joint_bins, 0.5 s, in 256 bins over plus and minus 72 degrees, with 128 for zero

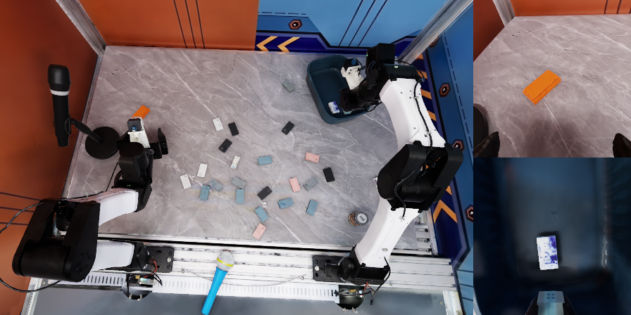R joints -2 129 114 -60 -4 -16, 504 -311 89, 28 6 -96, 25 -97 1, 19. L joints -3 91 20 47 -17 1, 374 331 74, 89 24 -39, 21 -97 -12, 94. Camera 67 18 818, 31 2 -95, 5 -100 0

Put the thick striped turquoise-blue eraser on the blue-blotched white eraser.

128 129 127 130 128 128 32 128 128 128 128 128 128 255
